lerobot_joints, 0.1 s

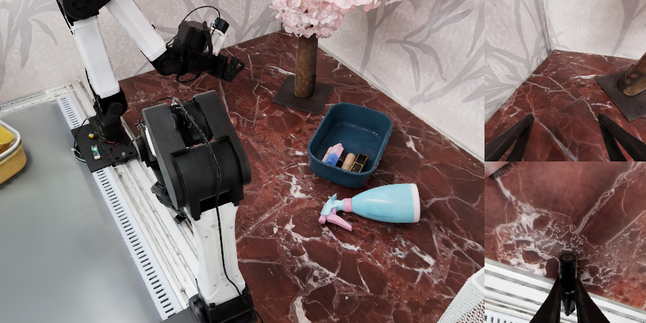R joints 84 98 53 -40 9 61, 58 -17 14, 17 7 -98, 37 -93 0, 20. L joints 0 87 23 40 -18 -7, 379 353 90, 86 30 -40, 32 -95 -3, 93. Camera -127 -553 738, 36 59 -72, 85 -52 0
{"right_j1.pos": 84.3, "right_j2.pos": 97.7, "right_j3.pos": 52.7, "right_j4.pos": -40.0, "right_j5.pos": 9.2, "right_j6.pos": 61.4, "right_grip.pos": 21, "left_j1.pos": 0.1, "left_j2.pos": 87.4, "left_j3.pos": 22.9, "left_j4.pos": 39.7, "left_j5.pos": -17.9, "left_j6.pos": -6.8, "left_grip.pos": 100}

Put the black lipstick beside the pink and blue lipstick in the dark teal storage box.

{"right_j1.pos": 82.9, "right_j2.pos": 96.7, "right_j3.pos": 56.0, "right_j4.pos": -45.4, "right_j5.pos": 8.7, "right_j6.pos": 59.9, "right_grip.pos": 0, "left_j1.pos": 0.1, "left_j2.pos": 87.4, "left_j3.pos": 22.9, "left_j4.pos": 39.7, "left_j5.pos": -17.9, "left_j6.pos": -6.8, "left_grip.pos": 100}
